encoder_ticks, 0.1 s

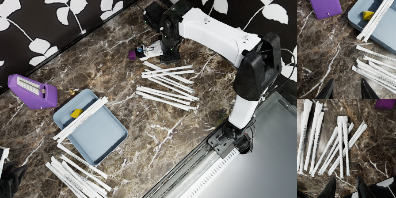R joints 5 108 94 -73 2 -52, 367 -280 125, 3 -3 -100, 83 -56 4, 37. L joints 20 102 83 -58 32 67, 384 345 141, 34 -45 -82, -78 -62 1, 43. Camera 138 13 781, 22 -20 -96, -65 -76 0
2104,3281,3116,1217,2071,1458,37,2280,3213,2994,1389,2407,2808,43

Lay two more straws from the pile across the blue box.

2098,3300,3117,1205,2052,1447,37,2280,3213,2994,1389,2407,2808,43
